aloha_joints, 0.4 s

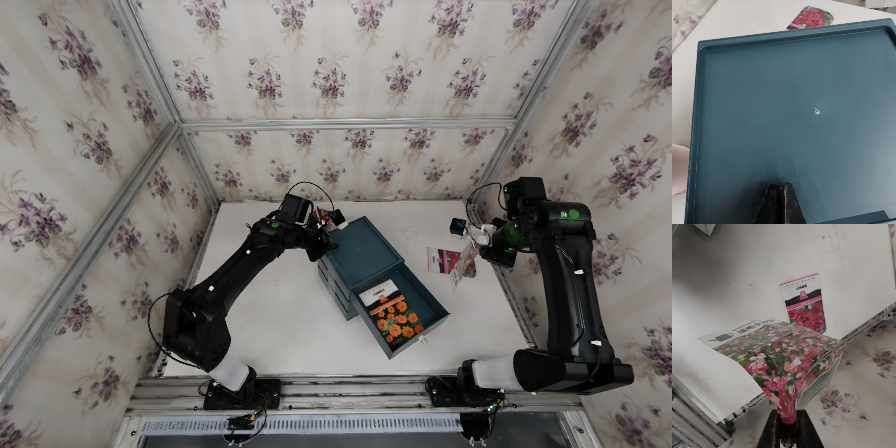R joints -5 81 105 -93 1 -69, 257 -324 317, 37 -2 -93, 84 -42 34, 8. L joints -24 92 81 -40 32 34, 341 52 233, 27 -69 -67, -93 -36 -1, 0. Camera -133 49 889, 65 0 -76, -1 -100 0
[-0.425, 1.608, 1.412, -0.705, 0.555, 0.586, 0.00, -0.079, 1.411, 1.830, -1.628, 0.019, -1.204, 0.09]

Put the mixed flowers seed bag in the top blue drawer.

[-0.427, 1.620, 1.406, -0.738, 0.528, 0.592, 0.00, 0.202, 1.484, 2.150, -1.627, 0.042, -0.724, 0.00]
